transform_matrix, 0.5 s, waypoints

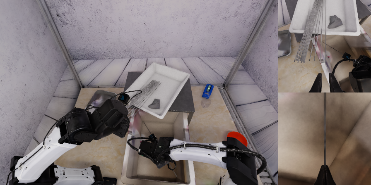R 141 -33 82, 32 -13 -94, 51 -81 29, 3. L 176 152 351, 64 -27 -72, -40 -92 -1, 11. Camera -150 43 883, 67 9 -74, 9 -100 -4
right matrix: 0.799 0.508 0.323 0.141 0.569 -0.811 -0.132 -0.033 0.195 0.290 -0.937 0.082; gripper: 0.003
left matrix: 0.660 -0.397 0.638 0.176 -0.290 -0.918 -0.271 0.152 0.693 -0.006 -0.721 0.351; gripper: 0.011

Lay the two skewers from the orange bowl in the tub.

right matrix: 0.783 0.455 0.425 0.152 0.541 -0.835 -0.102 -0.027 0.308 0.310 -0.899 0.047; gripper: 0.000
